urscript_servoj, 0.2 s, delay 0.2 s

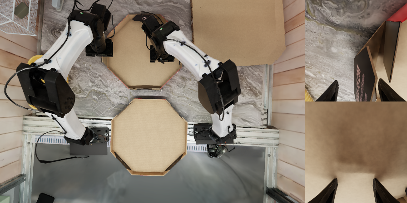R joints 35 131 103 -63 0 35, 357 -58 16, -2 0 -100, -1 -100 0, 59. L joints -16 124 97 -70 -10 -18, 380 220 38, -6 19 -98, 1 -98 -19, 62. Camera 139 -13 739, 2 0 -100, -3 -100 0
servoj([0.6060, 2.2787, 1.8057, -1.1018, 0.0079, 0.6063]) # right
rq_move(93) # right
servoj([-0.2822, 2.1601, 1.6966, -1.2151, -0.1664, -0.3100]) # left
rq_move(85) # left

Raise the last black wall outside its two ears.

servoj([0.6158, 2.3000, 1.7895, -1.0613, 0.0147, 0.6112]) # right
rq_move(90) # right
servoj([-0.2556, 2.1302, 1.5813, -1.0327, -0.0030, -0.2476]) # left
rq_move(81) # left
